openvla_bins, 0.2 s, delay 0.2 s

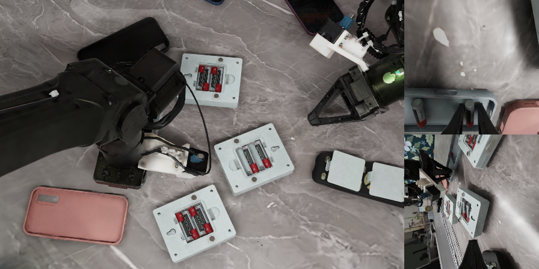R 168 -25 700, -79 44 43, 47 -2 88, 0. L -111 51 741, -5 36 93, -14 92 -36, 20. Camera 723, -3 -35 -94

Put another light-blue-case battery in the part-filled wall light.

128 128 128 128 128 128 0 128 128 129 129 128 128 9
